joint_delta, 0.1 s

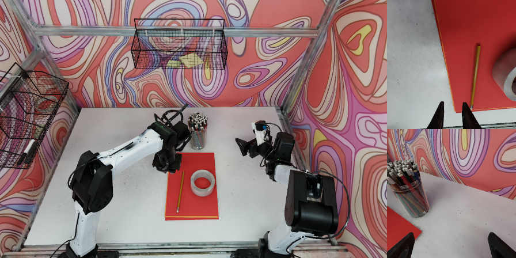R joints -11 93 40 32 -40 -13, 430 -283 163, 84 48 -27, 49 -87 -2, 91. L joints -43 119 102 -73 -1 -32, 302 39 107, 2 1 -100, -16 -99 -2, 21. Camera -131 -46 894, 63 -2 -77, -2 -100 1

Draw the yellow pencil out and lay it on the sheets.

R500500500500500500501 L533367363626444546501
